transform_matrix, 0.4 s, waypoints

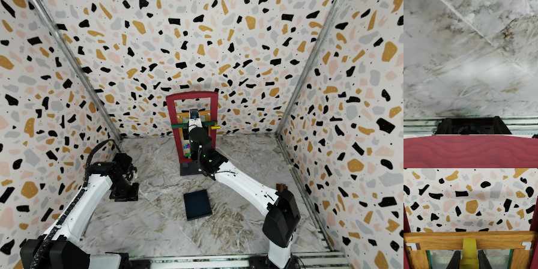R 473 4 416, 99 9 6, 9 -100 0, 17. L 238 293 164, 0 0 -100, -1 -100 0, 40. Camera -43 -27 865, 68 0 -73, -2 -100 -2
right matrix: -0.063 0.087 0.994 0.473 -0.001 -0.996 0.087 0.004 0.998 0.004 0.063 0.416; gripper: 0.017
left matrix: 1.000 -0.012 -0.002 0.238 -0.012 -1.000 0.001 0.293 -0.002 -0.001 -1.000 0.164; gripper: 0.040

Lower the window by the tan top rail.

right matrix: -0.040 0.086 0.995 0.476 0.036 -0.996 0.088 0.009 0.999 0.039 0.037 0.377; gripper: 0.003
left matrix: 1.000 -0.013 0.001 0.238 -0.013 -1.000 0.003 0.294 0.001 -0.003 -1.000 0.164
